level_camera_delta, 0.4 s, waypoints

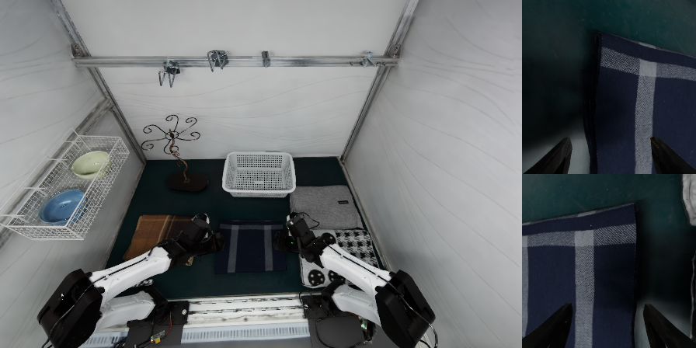R 97 838 361, -39 81 44, 91 42 4, 71. L -174 839 354, 35 81 47, 91 -42 4, 71. Camera 899, 1 76 65, 100 -1 0

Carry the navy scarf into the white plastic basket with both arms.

R502539500499501500499 L509539502500500500499
